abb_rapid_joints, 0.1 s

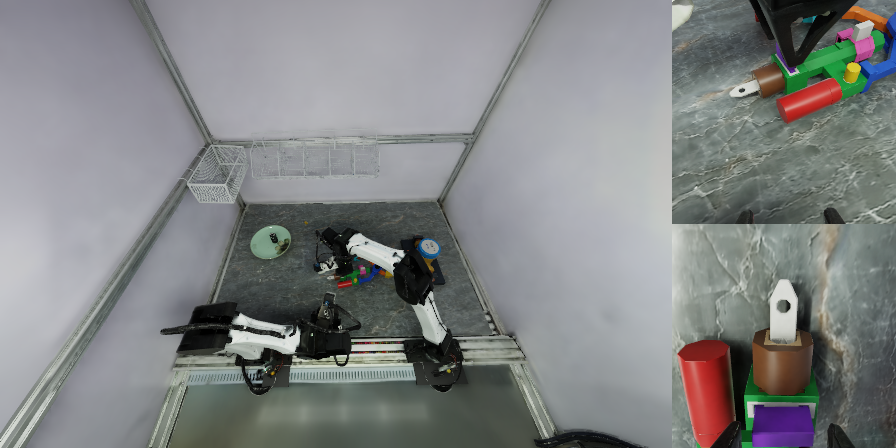R joints 47 125 106 -68 -1 -54, 292 19 61, 1 6 -100, 98 19 2, 41. L joints -91 76 32 -22 -57 -62, 135 62 87, 82 -23 -52, -27 -96 0, 31. Camera -108 38 889, 62 0 -78, -2 -100 -1
T_ROB_R: MoveAbsJ [46.9,125.2,105.6,-68.1,-1.5,-54.5], vmax, fine, tool0;
T_ROB_R: g_MoveTo 40.6;
T_ROB_L: MoveAbsJ [-90.8,75.8,31.8,-21.7,-57.0,-61.7], vmax, fine, tool0;
T_ROB_L: g_MoveTo 30.5;

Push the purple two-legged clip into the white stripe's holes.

T_ROB_R: MoveAbsJ [47.5,126.0,108.5,-72.4,-0.2,-54.0], vmax, fine, tool0;
T_ROB_R: g_MoveTo 42.0;
T_ROB_L: g_MoveTo 29.9;
